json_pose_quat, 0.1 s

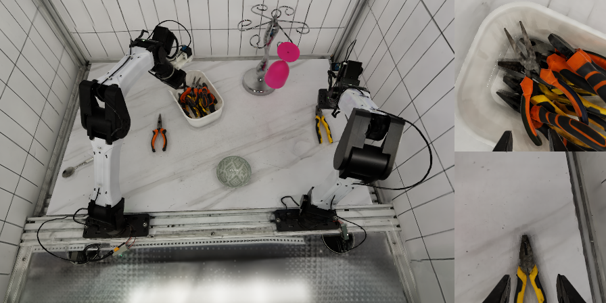R 402 -428 119, 58 -18 -79, -14 -98 13, 39. L 500 115 113, 30 -26 -92, -61 -79 3, 29. Camera -183 -34 845, 47 -2 -88, -4 -100 1
{"right": {"position": [0.402, -0.428, 0.119], "rotation": [0.081, 0.945, -0.045, 0.313], "gripper": 0.039}, "left": {"position": [0.500, 0.115, 0.113], "rotation": [0.079, 0.927, -0.315, 0.186], "gripper": 0.029}}

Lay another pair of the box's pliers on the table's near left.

{"left": {"position": [0.505, 0.114, 0.105], "rotation": [0.078, 0.926, -0.316, 0.191], "gripper": 0.036}}
